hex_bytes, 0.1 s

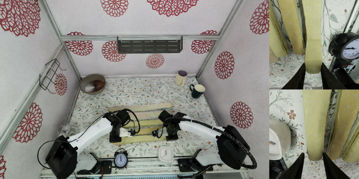R 226 851 292, 0 100 0, -12 0 99, 48. L -112 811 264, -2 100 -2, 7 -2 -100, 35. Camera 892, 0 77 63, 100 0 0

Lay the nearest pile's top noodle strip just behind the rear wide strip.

8068007FE8008008007CA800800800800800800BD9
